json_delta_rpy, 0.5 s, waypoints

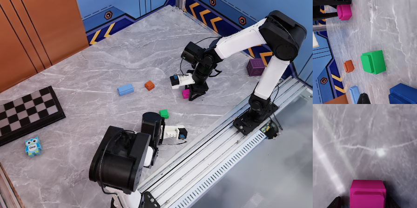R 248 -181 15, 12 27 -95, 89 -45 -1, 52. L 214 17 56, 55 -68 -49, -30 38 -87, 0. Camera -190 347 892, 45 -36 -82, -63 -78 0

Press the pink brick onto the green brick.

{"right": {"position": {"x": 3.0, "y": 3.0, "z": 2.8}, "rotation": {"roll": 1.2, "pitch": -1.0, "yaw": 0.0}, "grip": 0.55}, "left": {"rotation": {"roll": 0.1, "pitch": 0.1, "yaw": 0.0}}}
